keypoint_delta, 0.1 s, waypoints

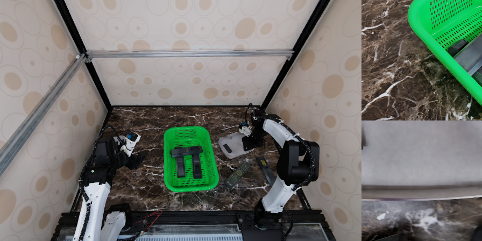R 381 784 468, -1 100 2, 94 0 34, 40. L -185 658 374, 45 57 68, 83 0 -55, 72. Camera 881, 1 76 65, 100 -1 0

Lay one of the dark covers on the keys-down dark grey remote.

R466500523496500497503500504 L501500499503500499496499504
